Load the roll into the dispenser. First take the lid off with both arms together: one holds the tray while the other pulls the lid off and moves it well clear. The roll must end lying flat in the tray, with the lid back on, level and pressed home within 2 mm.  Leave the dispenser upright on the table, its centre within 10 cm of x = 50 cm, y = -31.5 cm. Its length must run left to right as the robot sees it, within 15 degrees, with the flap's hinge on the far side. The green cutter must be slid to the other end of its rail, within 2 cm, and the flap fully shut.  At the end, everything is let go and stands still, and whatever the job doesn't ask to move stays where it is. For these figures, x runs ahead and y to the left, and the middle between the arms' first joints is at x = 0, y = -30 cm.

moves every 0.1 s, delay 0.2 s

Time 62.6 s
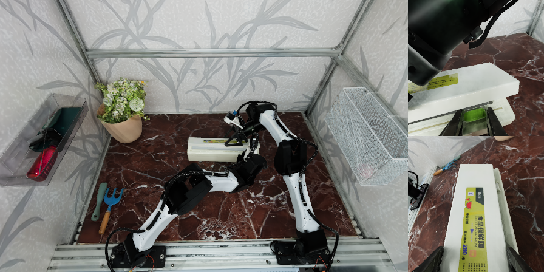C551 R526695396414547478503547588073 L556700387525534591596500474025

R498500497 L505502494
R498500497 L505503494
R498500498 L505503494
R499500498 L504502496
R499500498 L503503496
R498500499 L502503497
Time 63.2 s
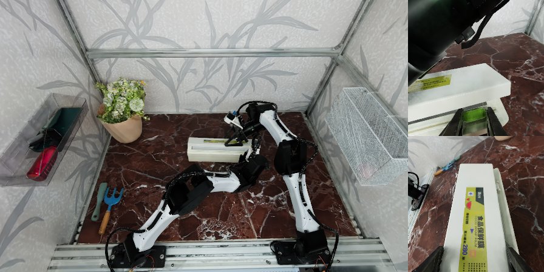C551 R526695396415547478504549587073 L557700386525534591596500474025

L501502499
L500502500
L499502501
L499502501
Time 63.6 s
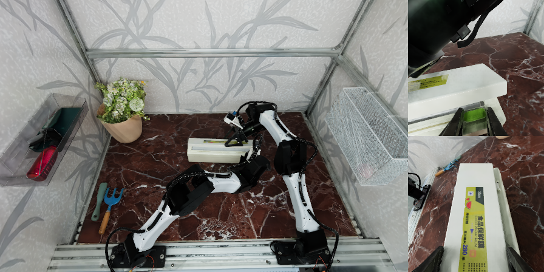C551 R526695395415547477504550586073 L558700385525534591596500473025

L499502500
L500502500
L500502500
L500502500
L500502500
L500502500
L500502500499500500519
L500502500499500500519
L499502499500500501514
R502501503 L497503499
